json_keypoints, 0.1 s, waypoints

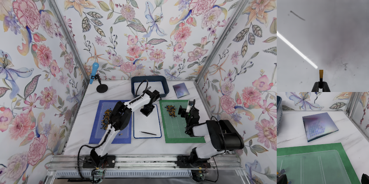R 364 -334 89, 93 -22 -30, -20 -98 9, 94. L 328 -14 42, 0 -1 -100, 75 -66 0, 6. Camera -138 65 873, 64 -1 -76, 0 -100 1
{"right": {"points": [252.2, -308.2, 125.0, 375.0, -278.5, 84.2, 352.7, -389.6, 94.5]}, "left": {"points": [328.4, -13.1, 162.5, 337.7, -22.4, 42.5, 318.2, -5.3, 42.4]}}

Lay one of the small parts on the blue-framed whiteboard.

{"right": {"points": [252.2, -308.2, 125.1, 375.1, -278.5, 84.3, 352.7, -389.6, 94.6]}, "left": {"points": [328.3, -14.9, 152.1, 335.6, -22.2, 32.1, 319.7, -7.9, 32.2]}}
